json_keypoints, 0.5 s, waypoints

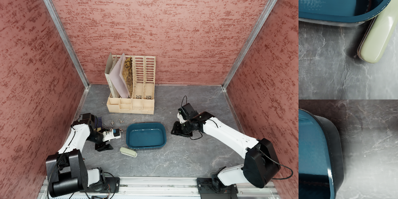R 247 -101 121, 17 38 -91, -2 -92 -38, 34. L 195 268 86, 8 -47 -88, -98 -20 2, 54. Camera -135 51 896, 63 0 -78, 1 -100 0
{"right": {"points": [226.8, -145.6, 230.4, 247.4, -75.4, 131.5, 246.3, -125.7, 110.6]}, "left": {"points": [185.6, 324.2, 192.0, 159.0, 261.0, 86.8, 231.6, 275.7, 85.7]}}

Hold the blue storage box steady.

{"right": {"points": [232.1, -96.3, 215.9, 251.1, -35.2, 110.7, 254.1, -88.4, 95.0]}, "left": {"points": [205.7, 322.4, 194.4, 152.0, 265.9, 96.0, 223.8, 247.9, 95.0]}}
